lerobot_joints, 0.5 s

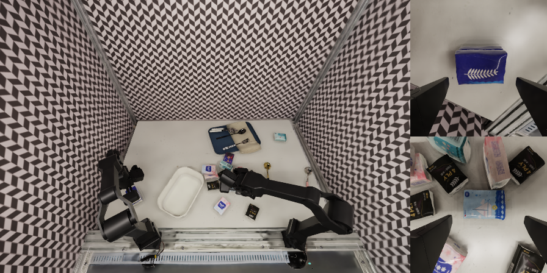R joints 58 88 57 -49 22 63, 211 -91 84, 41 -6 -91, -14 -99 1, 86. L joints 30 83 58 -65 -5 86, 194 433 93, -5 7 -100, -83 -55 0, 79. Camera -110 67 878, 63 0 -78, -1 -100 -1
{"right_j1.pos": 57.7, "right_j2.pos": 88.0, "right_j3.pos": 57.3, "right_j4.pos": -49.1, "right_j5.pos": 22.2, "right_j6.pos": 63.4, "right_grip.pos": 100, "left_j1.pos": 29.8, "left_j2.pos": 83.2, "left_j3.pos": 57.7, "left_j4.pos": -65.0, "left_j5.pos": -4.9, "left_j6.pos": 86.3, "left_grip.pos": 91}

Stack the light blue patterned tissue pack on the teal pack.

{"right_j1.pos": 55.9, "right_j2.pos": 91.0, "right_j3.pos": 53.2, "right_j4.pos": -40.9, "right_j5.pos": 21.8, "right_j6.pos": 61.2, "right_grip.pos": 100, "left_j1.pos": 29.8, "left_j2.pos": 83.2, "left_j3.pos": 57.7, "left_j4.pos": -65.0, "left_j5.pos": -4.9, "left_j6.pos": 86.3, "left_grip.pos": 92}
